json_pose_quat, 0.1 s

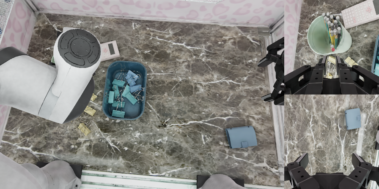R 335 -305 313, 1 1 -100, -100 -2 -1, 85. L 366 246 193, 21 41 -89, 13 -91 -39, 18. Camera 147 -3 754, 28 2 -96, 8 -100 0
{"right": {"position": [0.335, -0.305, 0.313], "rotation": [0.007, -0.713, 0.701, 0.001], "gripper": 0.085}, "left": {"position": [0.366, 0.246, 0.193], "rotation": [0.207, -0.970, -0.042, -0.117], "gripper": 0.018}}

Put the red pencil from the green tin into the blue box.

{"left": {"position": [0.370, 0.246, 0.190], "rotation": [0.204, -0.971, -0.042, -0.114]}}
